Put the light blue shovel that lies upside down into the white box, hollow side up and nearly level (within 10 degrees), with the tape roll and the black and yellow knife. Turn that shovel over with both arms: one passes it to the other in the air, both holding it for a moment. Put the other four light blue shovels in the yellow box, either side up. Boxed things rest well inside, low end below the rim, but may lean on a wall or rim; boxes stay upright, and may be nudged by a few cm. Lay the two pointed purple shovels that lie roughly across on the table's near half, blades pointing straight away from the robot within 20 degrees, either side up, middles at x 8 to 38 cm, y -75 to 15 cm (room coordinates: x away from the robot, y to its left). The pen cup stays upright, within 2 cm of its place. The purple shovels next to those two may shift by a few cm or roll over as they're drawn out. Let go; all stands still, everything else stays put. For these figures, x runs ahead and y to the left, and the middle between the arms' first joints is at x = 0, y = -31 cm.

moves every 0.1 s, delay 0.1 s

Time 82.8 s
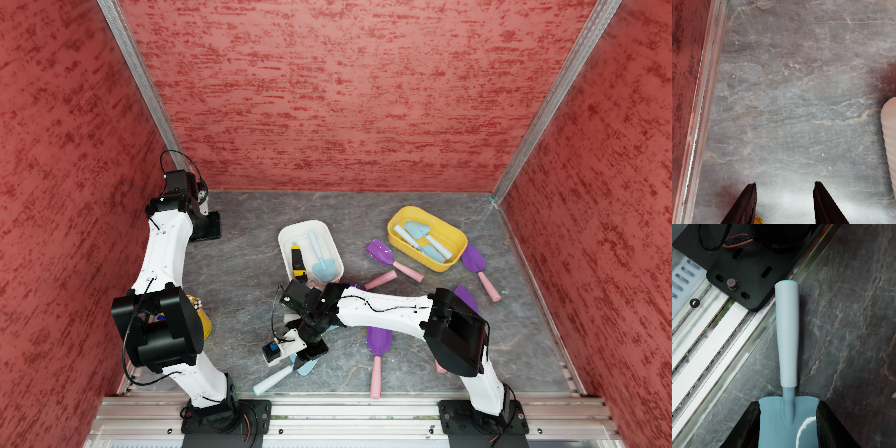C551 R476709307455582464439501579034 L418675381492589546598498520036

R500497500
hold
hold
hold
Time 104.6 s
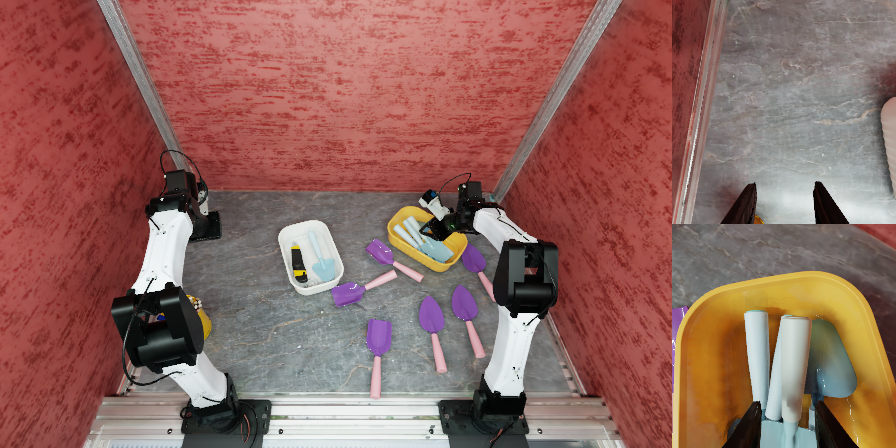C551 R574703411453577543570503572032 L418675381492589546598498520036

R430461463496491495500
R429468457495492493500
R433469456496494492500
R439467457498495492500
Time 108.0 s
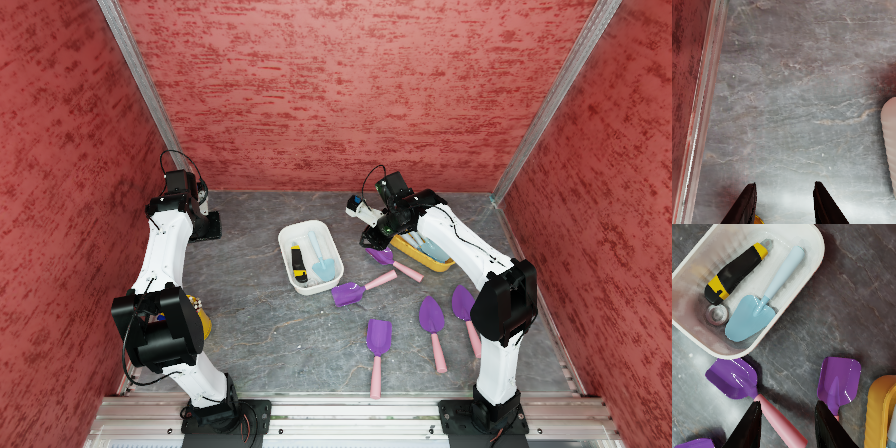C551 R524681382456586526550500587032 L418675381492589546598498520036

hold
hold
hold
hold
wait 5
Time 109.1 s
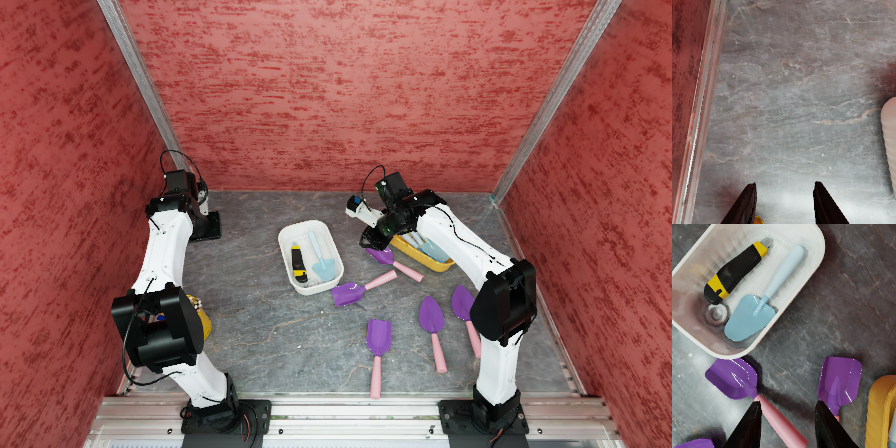C551 R524682382456586525550500587032 L418675381492589546598498520036

done
